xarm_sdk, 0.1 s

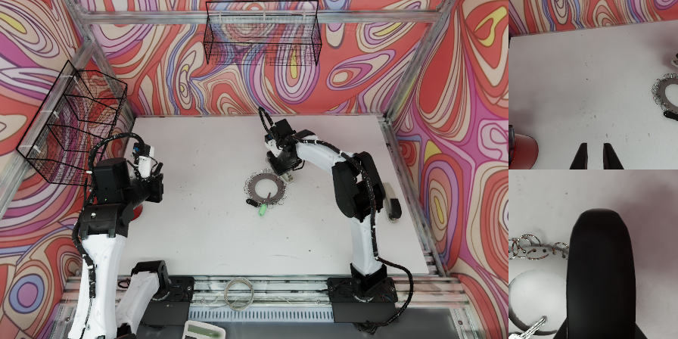R 411 -74 66, 26 17 -95, 53 -85 0, 34. L 244 287 274, 79 -14 -59, -17 -98 1, 12. Camera -184 -1 937, 56 2 -83, 1 -100 -2
right.set_servo_cartesian([410.7, -74.1, 66.4, -179.9, -18.1, 32.2])
right.set_gripper_position(324)
left.set_servo_cartesian([243.6, 286.8, 274.4, 179.1, -53.7, -9.2])
left.set_gripper_position(115)

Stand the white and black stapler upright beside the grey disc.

right.set_servo_cartesian([414.5, -33.0, 92.1, -180.4, -23.3, 35.0])
right.set_gripper_position(207)
left.set_servo_cartesian([243.6, 286.8, 274.6, 179.1, -53.8, -9.2])
left.set_gripper_position(107)
